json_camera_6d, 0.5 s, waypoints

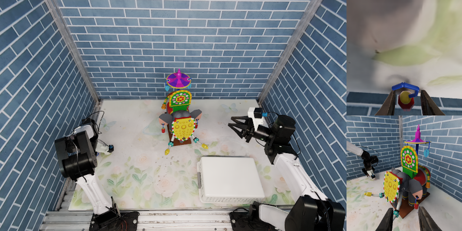R 257 29 737, -87 -36 35, 50 -66 56, 34. L -461 222 937, -38 66 65, 22 75 -63, 36. Camera 882, 1 -64 -77
{"right": {"position": [0.257, 0.029, 0.737], "rotation": [-0.031, -0.661, -0.750, 0.499, -0.660, 0.562], "gripper": 0.034}, "left": {"position": [-0.461, 0.222, 0.937], "rotation": [0.897, 0.102, 0.429, 0.216, 0.747, -0.629], "gripper": 0.036}}

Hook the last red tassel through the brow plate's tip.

{"right": {"position": [0.257, 0.029, 0.737], "rotation": [-0.031, -0.661, -0.750, 0.499, -0.660, 0.561], "gripper": 0.035}, "left": {"position": [-0.465, 0.218, 0.937], "rotation": [0.895, 0.097, 0.435, 0.219, 0.754, -0.619], "gripper": 0.035}}
